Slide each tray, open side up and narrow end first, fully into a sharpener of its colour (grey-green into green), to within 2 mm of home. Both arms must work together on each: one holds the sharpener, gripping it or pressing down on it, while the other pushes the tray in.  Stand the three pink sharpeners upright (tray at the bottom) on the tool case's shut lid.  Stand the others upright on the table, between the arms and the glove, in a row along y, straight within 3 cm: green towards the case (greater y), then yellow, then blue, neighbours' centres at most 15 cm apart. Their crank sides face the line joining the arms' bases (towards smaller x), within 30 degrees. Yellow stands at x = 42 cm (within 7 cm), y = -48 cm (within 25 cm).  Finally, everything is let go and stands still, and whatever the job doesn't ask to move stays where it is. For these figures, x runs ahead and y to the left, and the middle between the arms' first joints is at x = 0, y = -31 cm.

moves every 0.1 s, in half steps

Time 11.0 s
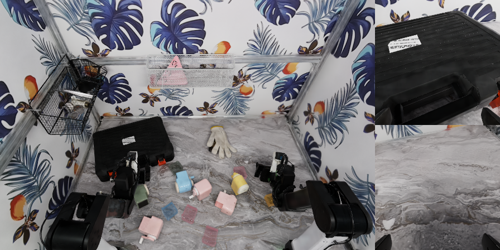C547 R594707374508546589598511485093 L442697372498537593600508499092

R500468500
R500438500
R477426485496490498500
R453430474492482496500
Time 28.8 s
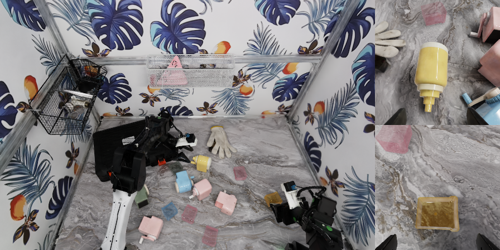C547 R593703327484571569597498524082 L504694379573565481476498403062

L500496502
L500496504
L500496502
L500496502
R498520510500502500500 L528506505502506498509
R495538518500504500500 L550512508502510498509
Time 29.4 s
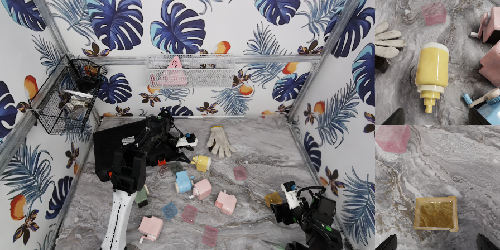C547 R593705328485571569597498524082 L506694380573565481475500403068

R495540520 L556516511500510498505
R497532528 L546532498496506500500
R504516536506506498500 L531538489492502500500
R502512536506504498500 L522534491
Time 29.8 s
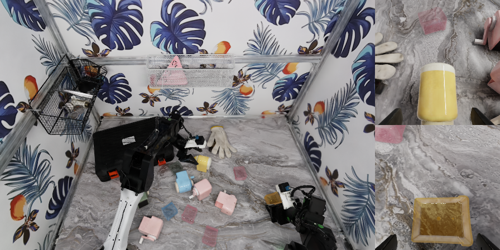C547 R592712330484573566597500523082 L515698379573565477470500405071

R504510532506504498500 L518530499
R503504528508502496500 L518526501
R501504524508502496500 L516520503
R499504522506500498500 L516518501
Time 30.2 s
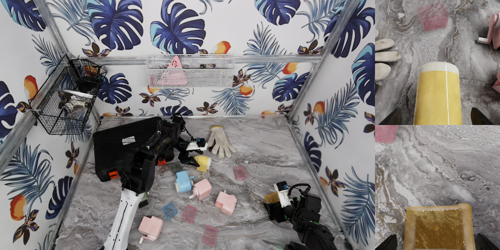C547 R592715332485573567598500522082 L516701379573565477471499404071

R499504520 L516516501
R499502522 L516518499
R497502518 L512516499
R497502512 L508512500
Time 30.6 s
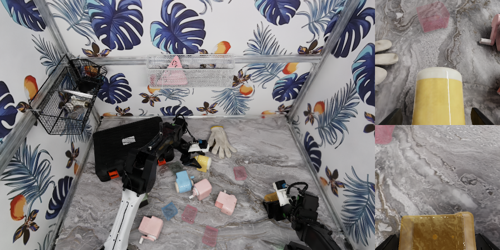C547 R592716334485573567598500521082 L518703378573565477471499404071

R500496510 L506506502
R500496508 L502504504
R498498504 L502504502
R498500504 L502504502
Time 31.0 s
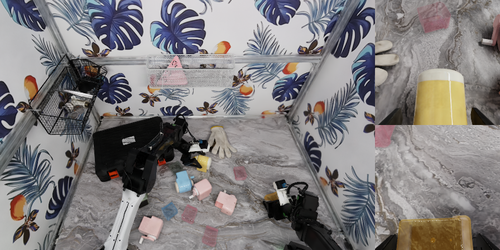C547 R592716335486572568598499521082 L519704378573565478471500404071

R498500502 L500504502
R498500502 L500504500
L500504500
L500504500
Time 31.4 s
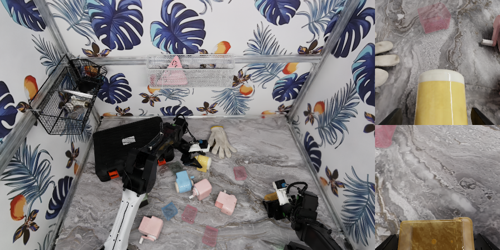C547 R592716335485572568598499522082 L519703378573564478471500404071

L500506500
L500506500
L500506500
L500504500
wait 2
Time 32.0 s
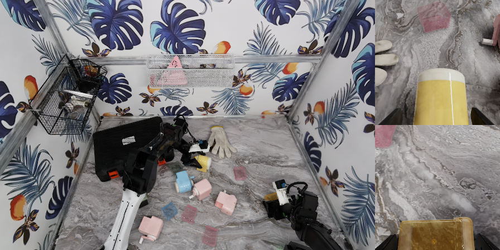C547 R592716335485572568598499522082 L519704378573564478471499404071

hold
R500498500500500500460 L500500500500500500460
R500498500500500500460 L500500500500500500460
R500498500500500500460 L500498500500500500460
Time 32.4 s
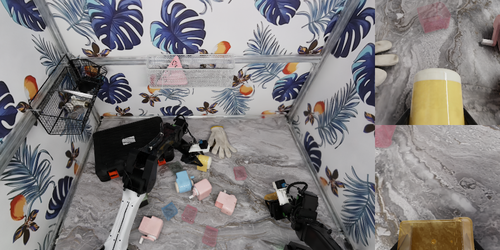C547 R592716335485572568598499522057 L519704378573564477471499404046

R500498500500500500460 L500500502502500502460
R500498500500500500460 L498500502500500502460
R500498500500500500460 L498500502500500502460
hold
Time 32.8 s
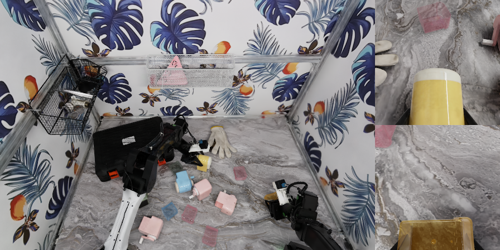C547 R592716335485572568598499522057 L519704378573564477471499404046

hold
hold
hold
hold
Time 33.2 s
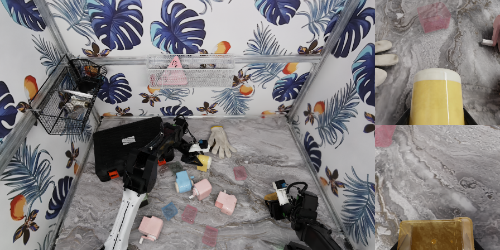C547 R592716335485572568598499522057 L519704378573564477471499404046

R500466502 L500474500
R500434502 L500448500
R495426530502510498490 L500422500
R486446547496520500490 L500406496
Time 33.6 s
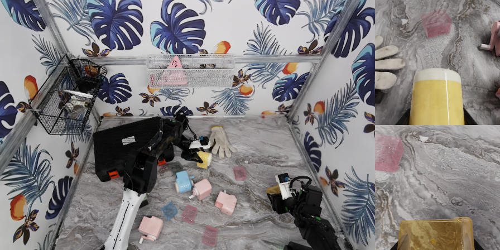C547 R591704340487568572598496522057 L519697380573565479472500404046

R484484539490522504490 L498422492
R496506550488534503490 L497458488
R503506568496542502490 L495490484492500502490
R500492590506542498490 L497504486492500502490
